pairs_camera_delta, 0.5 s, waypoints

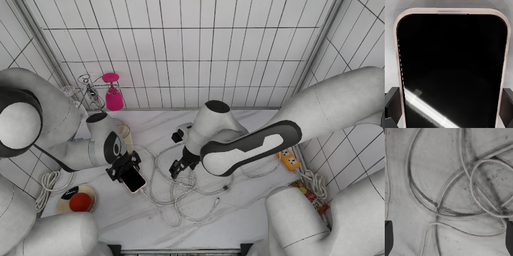R -35 166 820, -32 69 64, 72 -25 64, 85. L -273 202 939, 13 73 67, 74 -52 42, 72. Camera 892, -1 -63 -78

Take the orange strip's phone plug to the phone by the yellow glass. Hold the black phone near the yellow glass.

R: position x=-1 y=-2 z=-1 rotation rx=-0.1 ry=-0.6 rz=+0.0 grip=-1 | L: position x=-4 y=+15 z=+15 rotation rx=+0.9 ry=+0.9 rz=+1.9 grip=-40
